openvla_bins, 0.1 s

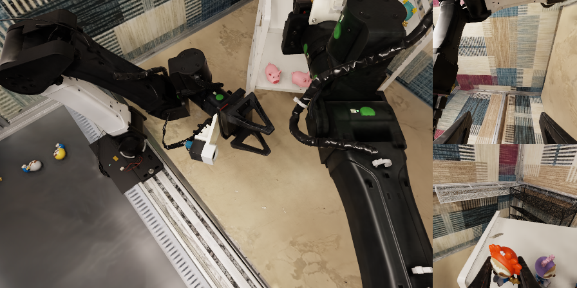R 145 -231 440, -6 -87 49, 100 -7 1, 29. L 88 -8 506, 69 59 -41, 10 49 87, 73. Camera 700, 0 -42 -91

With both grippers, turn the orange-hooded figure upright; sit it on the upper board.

127 128 130 127 128 128 68 128 128 128 128 128 128 200
